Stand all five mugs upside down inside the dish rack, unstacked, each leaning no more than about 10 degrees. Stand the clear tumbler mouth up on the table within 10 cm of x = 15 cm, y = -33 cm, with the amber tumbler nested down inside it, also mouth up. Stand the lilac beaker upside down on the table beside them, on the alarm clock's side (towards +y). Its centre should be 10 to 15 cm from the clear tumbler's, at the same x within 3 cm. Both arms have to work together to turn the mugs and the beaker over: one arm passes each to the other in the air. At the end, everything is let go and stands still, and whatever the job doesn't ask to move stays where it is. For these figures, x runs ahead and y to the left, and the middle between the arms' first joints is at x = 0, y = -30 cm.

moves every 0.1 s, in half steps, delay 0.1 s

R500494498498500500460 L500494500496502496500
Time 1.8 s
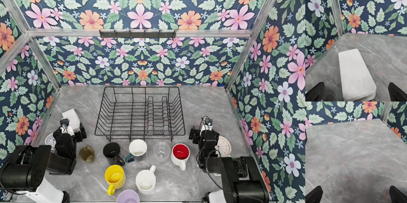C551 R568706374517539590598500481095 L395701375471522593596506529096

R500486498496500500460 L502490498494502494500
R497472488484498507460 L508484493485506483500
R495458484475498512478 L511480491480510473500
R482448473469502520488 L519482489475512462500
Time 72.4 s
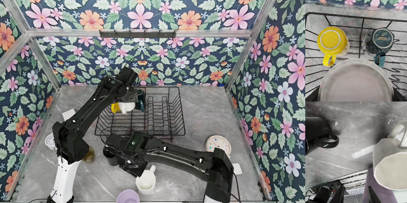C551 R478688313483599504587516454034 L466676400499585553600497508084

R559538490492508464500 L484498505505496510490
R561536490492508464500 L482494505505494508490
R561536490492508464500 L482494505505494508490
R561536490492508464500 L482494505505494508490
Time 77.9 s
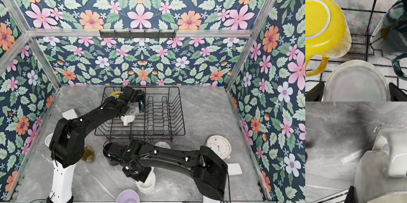C551 R485704311499600501589502454007 L464702400495582556600500510095

L500516498
L502510500
L504502500
L504498502
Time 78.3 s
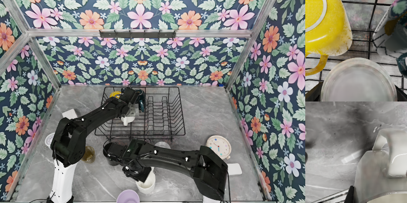C551 R485704311499600501588502453007 L464705400493584554600502510095

L504496502
L504496502
L504496502
L502496502
L502496502
L502496502
L502496502
L500496502
L500496502
L500496502
L502496502
L502496502
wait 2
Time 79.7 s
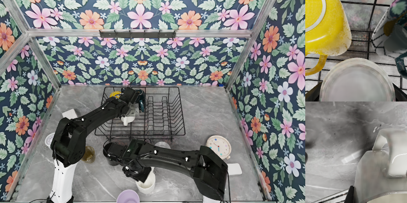C551 R485704311499600501588502453007 L464704400494584555600500510095

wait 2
R510490495498498496494 L497496490496500500500
R518480493497498492494 L495490480492500503500
R510450497502496500494 L504464472491502491500
R500420502507494510494 L514438467493504480500
R486390507514490527494 L520414463496504466500
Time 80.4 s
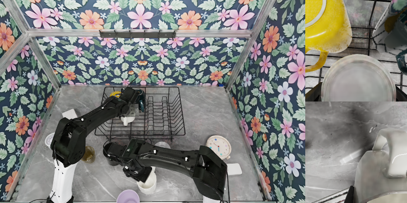C551 R486702311501600500588499453007 L464704397496586550600499509095

R481370509521486541494 L520388463499504454500
R483362511527484548494 L515384459498502446500
R481364513530482552494 L507400451494502442500
R478382524532480554494 L498426444488502445500
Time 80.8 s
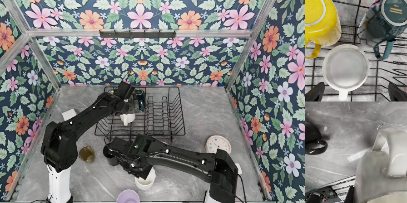C551 R485687312484598507589518457007 L468688393517585550597476508095

R474396532532478554494 L498444438484502445500
R477410546534478558494 L504444440486504443500
R480418554534480560494 L506436443490504441500
R480416557536480564494 L508426447494504440500
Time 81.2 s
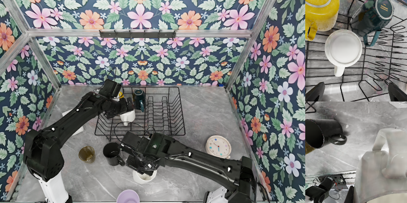C551 R486679315465593514586538466007 L466682384537583542588454512095

R474406558539478568494 L511420449496504438500
R468396558543476571494 L511418451496506438500
R464388561545474573494 L511420451496506438500
R464382561547474575494 L511422451498506438500
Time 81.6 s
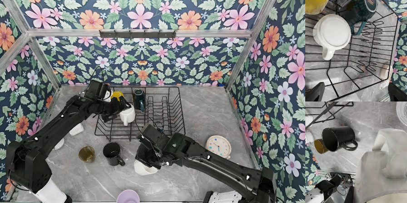C551 R489676322446582519578557474007 L466673377558572539572433516095

R464376561551474577494 L510424447498506438500
R466368556553474579494 L508430441498508438500
R466360554557474578494 L506432437500508438500
R468350554562474580494 L506436433500508438500
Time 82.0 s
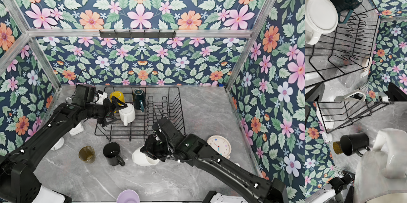C551 R490674330429567523564575481007 L465667368574556537551417521095

R467356540557476566494 L507446453503508454500
R473350538559476568494 L507442455505508452500
R474358524556480556494 L506452472508508465500
R480354527558478562494 L499460456503506462500
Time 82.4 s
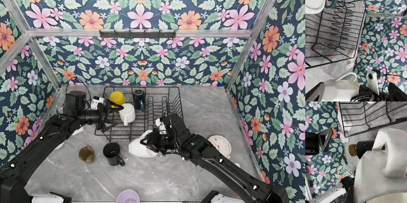C551 R489669336417550525549587489007 L466663361584540535533409524095

R490348533565480566494 L496454446503506456500
R490352527562482558494 L495460454506506464500
R494352528564482560494 L495462454506506466500
R494352526564482560494 L497464460506506470500
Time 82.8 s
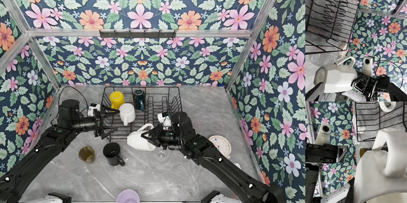C551 R490665342410534527535594498007 L465660355590527535518405527095

R495364518558482554494 L495478462504506476500
R501378520553486546494 L496484466503506482500
R501382512553486543494 L496486472505504486500
R503388510551488541494 L494496472503504488500
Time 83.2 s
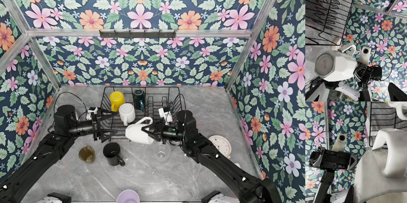C551 R490661347405519526521598504007 L465659351592520534510405530095

R502396504548490535494 L494494476505504492500
R502400500546492529494 L497490484508504493500
R502404498546494525494 L497488488510504495500
R504410498544494523494 L497490490510504495500
